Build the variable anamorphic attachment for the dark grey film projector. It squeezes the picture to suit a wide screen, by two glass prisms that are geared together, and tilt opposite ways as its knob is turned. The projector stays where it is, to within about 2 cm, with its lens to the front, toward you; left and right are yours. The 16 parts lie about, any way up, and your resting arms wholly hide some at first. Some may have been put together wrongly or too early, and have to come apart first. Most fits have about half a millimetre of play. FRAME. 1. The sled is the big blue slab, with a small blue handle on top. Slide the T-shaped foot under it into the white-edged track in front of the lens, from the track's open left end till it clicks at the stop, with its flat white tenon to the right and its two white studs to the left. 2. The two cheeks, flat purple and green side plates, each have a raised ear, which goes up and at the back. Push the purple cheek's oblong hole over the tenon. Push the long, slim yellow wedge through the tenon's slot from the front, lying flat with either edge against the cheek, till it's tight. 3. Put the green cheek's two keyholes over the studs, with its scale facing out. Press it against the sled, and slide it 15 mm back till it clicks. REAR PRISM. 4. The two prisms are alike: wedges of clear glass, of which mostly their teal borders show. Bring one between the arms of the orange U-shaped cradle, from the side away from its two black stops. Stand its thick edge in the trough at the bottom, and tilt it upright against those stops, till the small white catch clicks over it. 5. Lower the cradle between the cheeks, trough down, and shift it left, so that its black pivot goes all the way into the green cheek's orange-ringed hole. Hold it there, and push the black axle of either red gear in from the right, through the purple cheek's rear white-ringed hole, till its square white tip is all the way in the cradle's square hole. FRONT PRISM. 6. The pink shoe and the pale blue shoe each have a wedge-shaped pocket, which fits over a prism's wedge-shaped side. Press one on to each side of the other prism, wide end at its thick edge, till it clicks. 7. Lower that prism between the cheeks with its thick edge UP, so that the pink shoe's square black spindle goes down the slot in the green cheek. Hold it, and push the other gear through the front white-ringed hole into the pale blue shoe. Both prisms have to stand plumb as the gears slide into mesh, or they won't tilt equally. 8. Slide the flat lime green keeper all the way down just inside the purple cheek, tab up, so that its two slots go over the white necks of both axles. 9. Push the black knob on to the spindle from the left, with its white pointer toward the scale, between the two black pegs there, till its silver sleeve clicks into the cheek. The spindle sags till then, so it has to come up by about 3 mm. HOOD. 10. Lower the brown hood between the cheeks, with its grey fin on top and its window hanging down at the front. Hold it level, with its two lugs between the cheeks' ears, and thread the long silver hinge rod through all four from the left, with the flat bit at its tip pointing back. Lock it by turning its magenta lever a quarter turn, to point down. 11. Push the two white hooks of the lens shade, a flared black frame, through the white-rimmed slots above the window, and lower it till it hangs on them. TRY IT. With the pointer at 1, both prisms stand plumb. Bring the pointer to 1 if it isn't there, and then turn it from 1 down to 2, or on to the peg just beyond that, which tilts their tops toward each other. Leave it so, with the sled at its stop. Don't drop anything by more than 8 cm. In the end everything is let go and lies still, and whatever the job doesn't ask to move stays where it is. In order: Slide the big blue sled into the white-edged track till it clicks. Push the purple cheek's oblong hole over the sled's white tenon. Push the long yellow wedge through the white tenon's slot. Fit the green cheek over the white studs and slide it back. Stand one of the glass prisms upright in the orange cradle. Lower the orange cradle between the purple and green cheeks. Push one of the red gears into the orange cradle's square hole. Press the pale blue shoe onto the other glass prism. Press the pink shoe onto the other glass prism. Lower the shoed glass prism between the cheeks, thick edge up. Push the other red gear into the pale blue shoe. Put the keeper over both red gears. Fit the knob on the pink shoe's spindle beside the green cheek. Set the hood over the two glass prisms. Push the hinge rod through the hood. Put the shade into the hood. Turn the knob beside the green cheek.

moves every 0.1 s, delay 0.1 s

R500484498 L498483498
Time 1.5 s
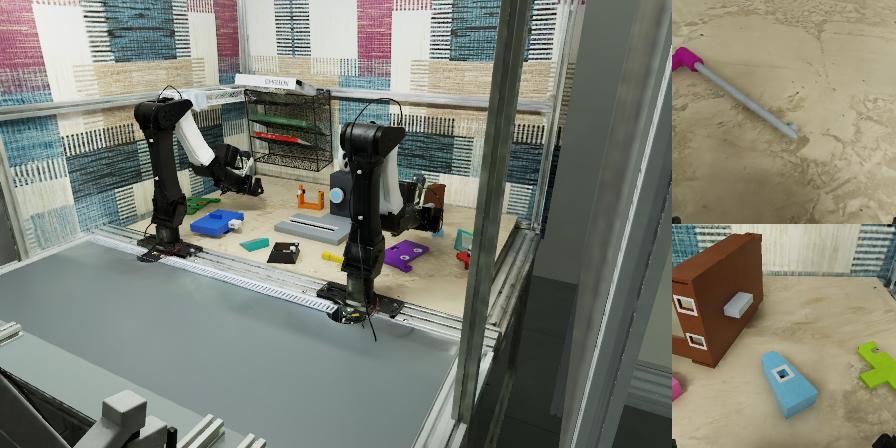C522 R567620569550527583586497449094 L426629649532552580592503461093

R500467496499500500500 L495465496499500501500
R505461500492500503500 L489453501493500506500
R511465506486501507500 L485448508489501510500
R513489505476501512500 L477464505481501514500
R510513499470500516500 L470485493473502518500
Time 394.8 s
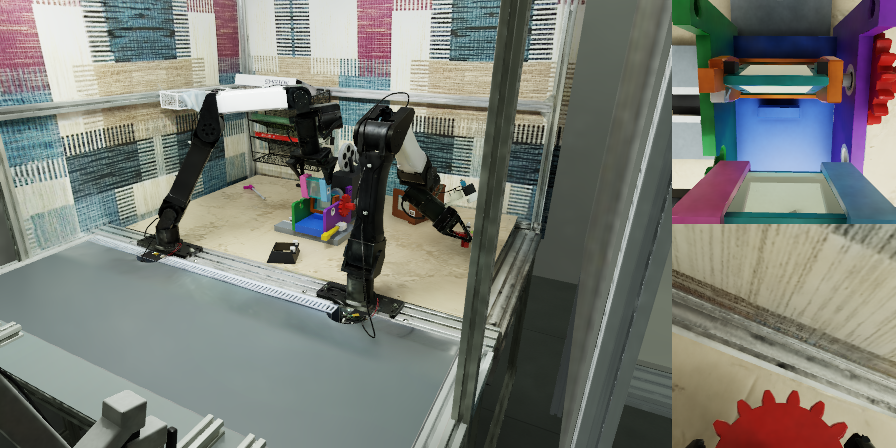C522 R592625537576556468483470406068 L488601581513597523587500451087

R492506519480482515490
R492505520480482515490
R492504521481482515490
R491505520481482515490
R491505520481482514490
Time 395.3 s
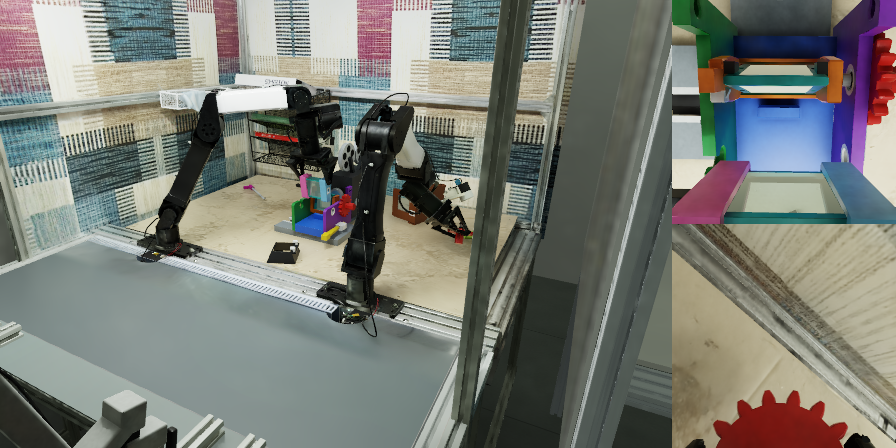C522 R590625543574561471508449415068 L488601581513597523587500451087

R489506519480481514490
R489506519480481514490
R489505518481481514490
R489505518481481514490
R488505518481481514490
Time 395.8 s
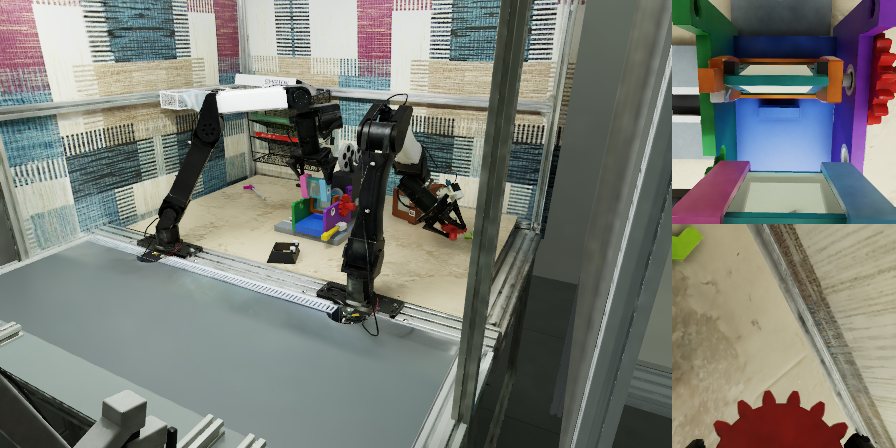C522 R587626550571565473534435432068 L488601581513597523587500451087

R487505518481481514490
R487506517481481514490
R486506516481481514490
R486506516481480514490
R485506516481480514490
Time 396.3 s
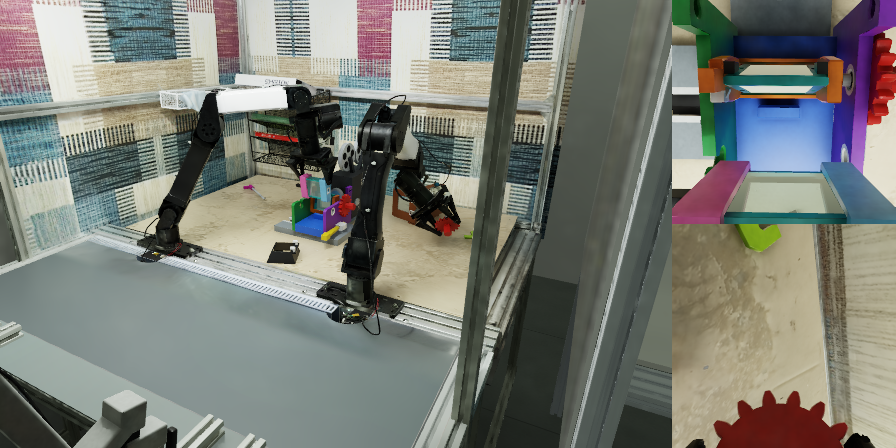C522 R583626556568569475556429457068 L488601581513597523587500451087

R485505515481480513490
R484505515481480513490
R484506514481480513490
R484506514481480514490
R483506513481480514490
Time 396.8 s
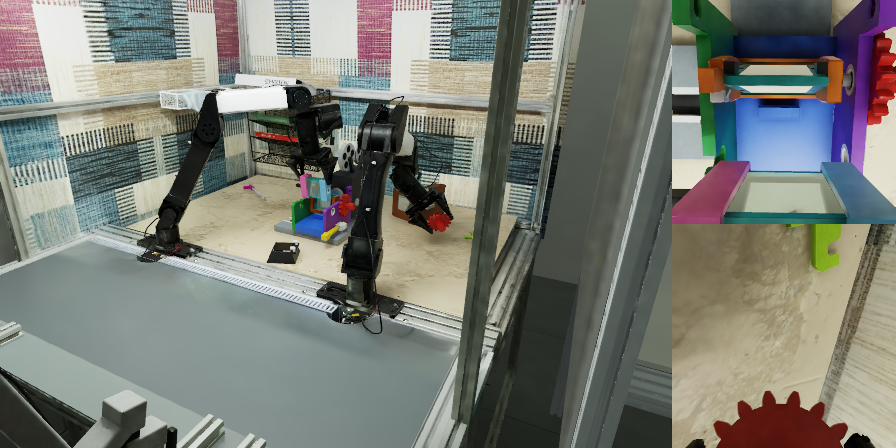C522 R579626562565572476571431487068 L488601581513597523587500451087

R483506512481479514490
R481507511481479514490
R481507511481479514490
R481508511481479513490
R481508511481479513490
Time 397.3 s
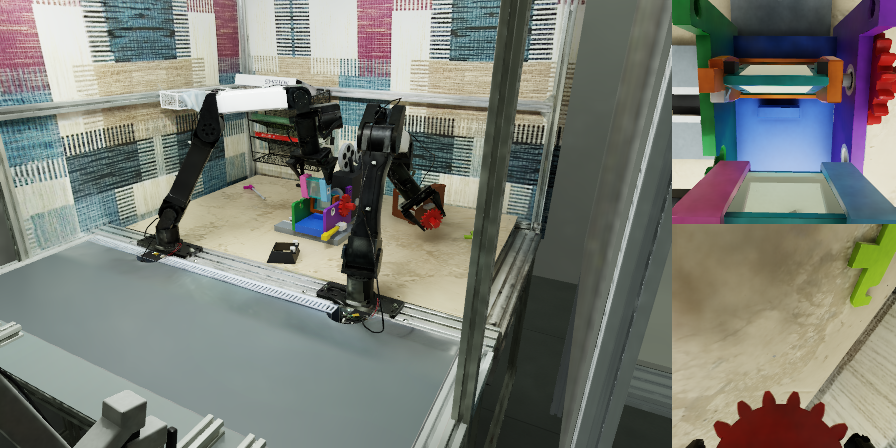C522 R574627567561576477579441518068 L488601581513597523587500451087

R481511509481480513490
R483512507483482512490
R485513505485485511490
R488511502489490509490
R491511502492494506490
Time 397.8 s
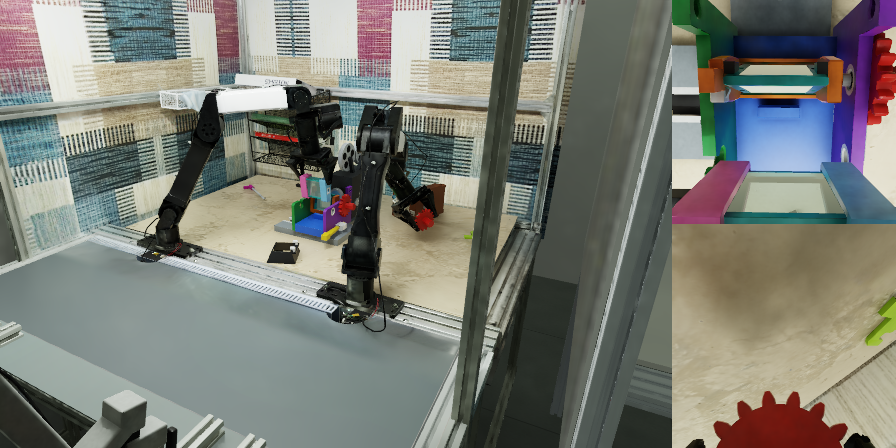C522 R569629570558578477578455544068 L488601581513597523587500451087

R492512501495496505490
R493514501496497504490
R493516501496498504490
R494517501496499503490
R493516500496499503490
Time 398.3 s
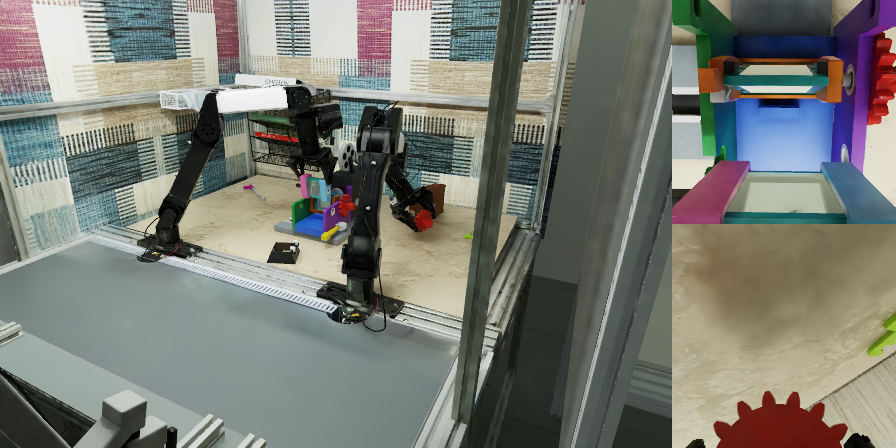C522 R568630570558578477577457548068 L488601581513597523587500451087

R493514499497499503490
R493511499497499503490
R494510499497499503490
R494509499497499503490
R495509499497499503490
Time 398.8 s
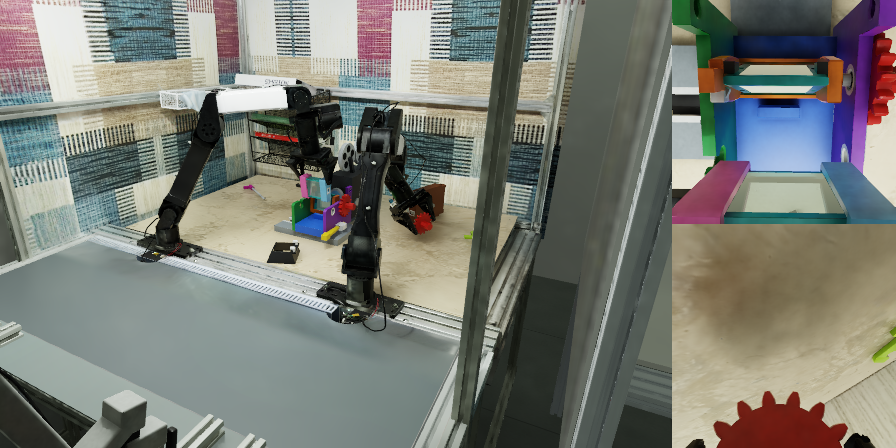C522 R568632570557579476577458548068 L488601581513597523587500451087

R496507499498500502490
R498503499
hold
hold
hold
